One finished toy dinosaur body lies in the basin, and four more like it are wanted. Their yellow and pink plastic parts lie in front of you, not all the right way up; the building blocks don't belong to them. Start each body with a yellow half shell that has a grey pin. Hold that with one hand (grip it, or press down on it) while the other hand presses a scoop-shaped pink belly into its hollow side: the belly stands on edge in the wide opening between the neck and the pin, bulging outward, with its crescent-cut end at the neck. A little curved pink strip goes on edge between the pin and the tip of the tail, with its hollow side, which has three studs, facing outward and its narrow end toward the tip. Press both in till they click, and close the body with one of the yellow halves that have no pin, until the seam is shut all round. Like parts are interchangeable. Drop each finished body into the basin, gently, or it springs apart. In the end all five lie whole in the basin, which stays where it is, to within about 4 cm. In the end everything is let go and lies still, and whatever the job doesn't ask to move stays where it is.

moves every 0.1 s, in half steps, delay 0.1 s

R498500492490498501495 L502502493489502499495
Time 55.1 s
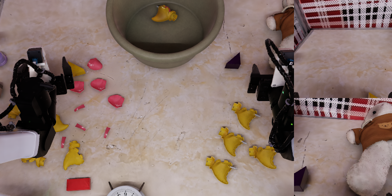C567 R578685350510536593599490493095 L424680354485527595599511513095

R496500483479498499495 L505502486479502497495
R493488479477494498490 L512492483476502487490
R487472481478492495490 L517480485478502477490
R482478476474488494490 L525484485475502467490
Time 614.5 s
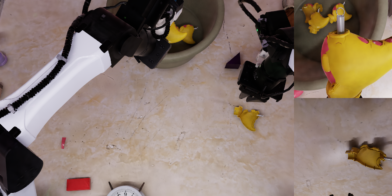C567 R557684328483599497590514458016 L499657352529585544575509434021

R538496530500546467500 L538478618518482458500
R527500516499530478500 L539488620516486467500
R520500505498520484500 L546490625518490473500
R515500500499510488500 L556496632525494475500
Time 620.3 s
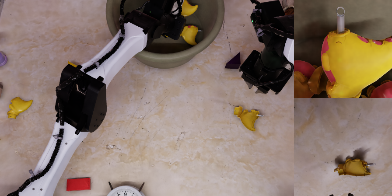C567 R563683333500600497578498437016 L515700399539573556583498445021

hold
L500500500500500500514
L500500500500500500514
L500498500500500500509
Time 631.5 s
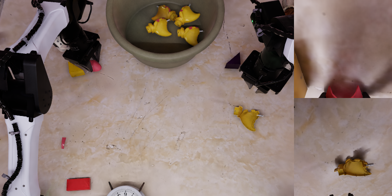C567 R563683333500600498578498437016 L450707365522597487547501588036

L430322501555536523500
L459320494565548527500
L503348479566558533500
L535374475567562535500
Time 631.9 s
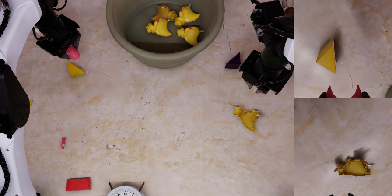C567 R563683333500600498578498437016 L440683363512599508561486578036

L565402471567562535500
L577414477568556532500
L580426484569548530500
L584430489570542526500
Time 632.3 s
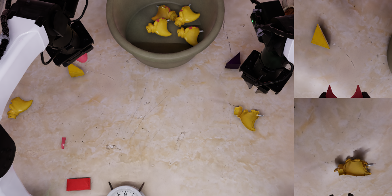C567 R563683333500600498578498437016 L451671353505595531585480548036

L588438490569536522500
L590442490568532518500
L593448491567528514500
L595450491566524510500
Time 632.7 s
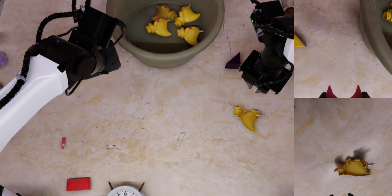C567 R563683333500600498578498437016 L468668346506584553596481519036

L595454493565520504500
L595456491562518501500
L591458492559514497500
L589458492559512496500
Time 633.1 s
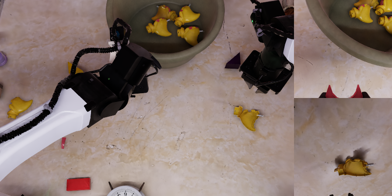C567 R563683333500600498578498437016 L485669340512571569599486498036

L585464493554508493500
L582478492550506494500
L580492490546506493500
L578496489543504491500
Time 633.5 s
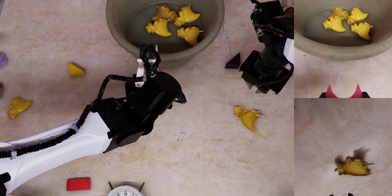C567 R563683333500600498578498437016 L500670336519556581598489484036

L574494490541504490500
L572492490540502488500
L570494491538500486500
L567498489536500487500
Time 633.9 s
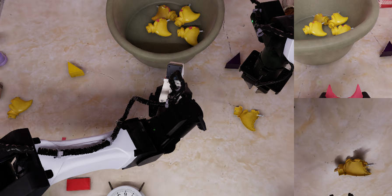C567 R563683333500600498578498437016 L514676332525543587597493476036

L563504488533500485500
L561504489533500483500
L557518488528500489500
L555532488523500492500
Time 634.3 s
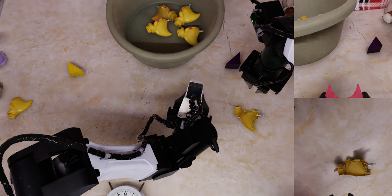C567 R563683333500600498578498437016 L524685329528534590596498471036

L551538491516500492500
L546542495512500489500
L528534497508498490500
L515526500506496490500
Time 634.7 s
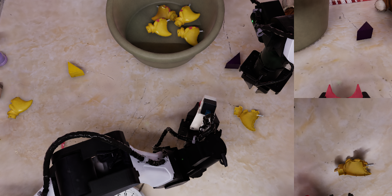C567 R563683333500600498578498437016 L531699326529531590595503468036

L504508501506496490500
L503496503506496490500
L502490501506496490500
L502488501504498493500
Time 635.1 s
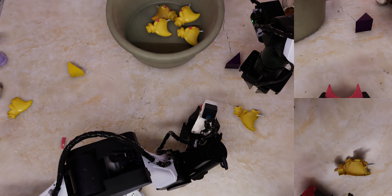C567 R563683333500600498578498437016 L532703326529531591595503469036

L500488502504498493500
L500488500504498493500
L500488500504498493500
L500488500502498493500
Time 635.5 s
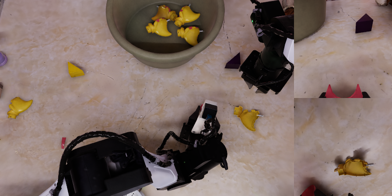C567 R563683333500600498578498437016 L532703326529530591595503469036

L500490500503498495500
L500490500
L500492500
L500494500
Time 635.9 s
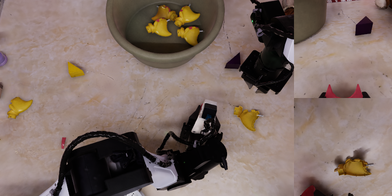C567 R563683333500600498578498437016 L533703326529529591595502470036

L498498500
hold
hold
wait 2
L500500498500500500517
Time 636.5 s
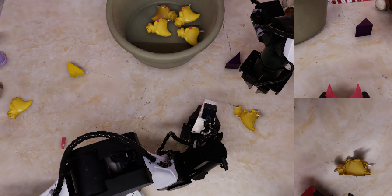C567 R563683333500600498578498437016 L533702326529528592595501470036

L498500499500500500517
L500500498500500500510
hold
hold
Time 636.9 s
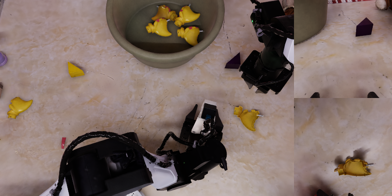C567 R563683333500600498578498437016 L532702326529528592595501470052

hold
L484496496495502520500
L468492489489504538500
L455484486488506552500
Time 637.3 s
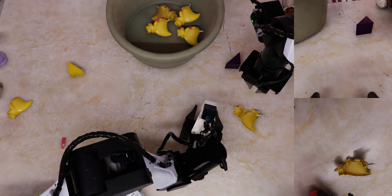C567 R563683333500600498578498437016 L531703326528530591595505470052

L451470487487508555500
L445476487486510557500
L436490485482512560500
L427500481480514561500
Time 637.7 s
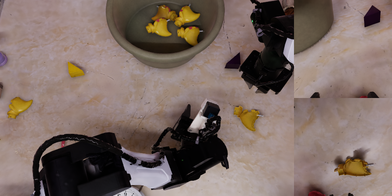C567 R563683333500600498578498437016 L525698324522540589591525466052

L422504478476516562500
L417502480474516560500
L415500482473516558500
L408502478469518555500
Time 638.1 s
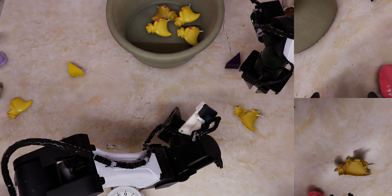C567 R563683333500600498578498437016 L515696320515552584578546457052

L405504474467518556500
L400508470462520555500
L397508466458522554500
L389510462452524553500
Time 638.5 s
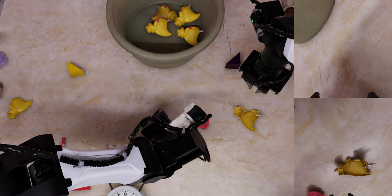C567 R563683333500600498578498437016 L503694318507565575561556445052

L384508457449526552500
L378508450442530550500
L372510443438534547500
L370510442434538539500
